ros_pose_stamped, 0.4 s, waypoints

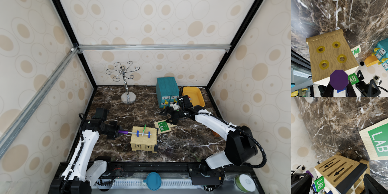R 292 -61 158, 17 72 -67, -26 -62 -74, 80. L 178 209 172, 23 -55 -80, 94 -8 33, 17. Camera -137 68 883, 65 0 -76, 0 -100 1
right_pose: {position: {x: 0.2924, y: -0.0611, z: 0.1582}, orientation: {x: -0.900, y: 0.156, z: -0.025, w: 0.405}}
right_gripper: {position: 0.0795}
left_pose: {position: {x: 0.1784, y: 0.2088, z: 0.1721}, orientation: {x: 0.730, y: 0.606, z: -0.091, w: 0.303}}
left_gripper: {position: 0.0172}

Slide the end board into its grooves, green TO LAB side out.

right_pose: {position: {x: 0.3000, y: -0.1096, z: 0.1213}, orientation: {x: -0.893, y: 0.353, z: 0.047, w: 0.277}}
right_gripper: {position: 0.0797}
left_pose: {position: {x: 0.1782, y: 0.2087, z: 0.1721}, orientation: {x: 0.729, y: 0.606, z: -0.091, w: 0.304}}
left_gripper: {position: 0.0000}
